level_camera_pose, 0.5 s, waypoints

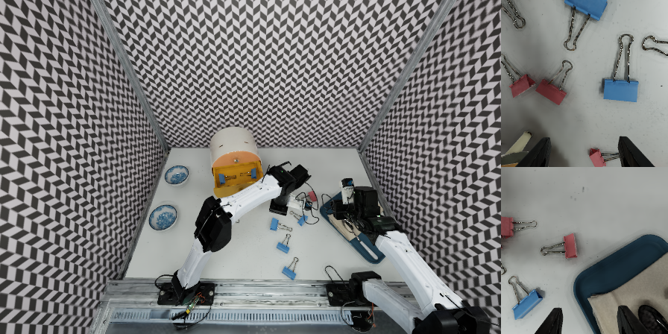R 343 728 396, -7 71 70, 100 0 10, 46. L 112 749 400, 6 98 19, -27 20 -94, 55. Camera 880, -1 78 63, 100 1 0
R586682349493571570600500510046 L528687350506598519473520406055

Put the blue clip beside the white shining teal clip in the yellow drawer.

R586682349493571570600500509046 L532700340499600500467500406056
